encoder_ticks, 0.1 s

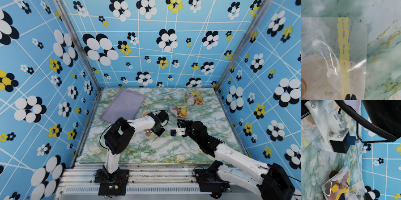R joints 38 56 26 6 9 -74, 282 -118 168, 81 44 -40, 45 0 90, 22. L joints -46 111 74 -39 -1 -1, 282 14 23, 16 -16 -97, -71 -70 -1, 2. Camera -117 67 886, 63 0 -77, 0 -100 -1
2481,2689,2349,2120,2146,1201,22,1525,3315,2895,1601,2041,2041,2

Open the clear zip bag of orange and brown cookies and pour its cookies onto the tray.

2481,2689,2349,2120,2146,1201,21,1526,3309,2890,1604,2048,2041,0
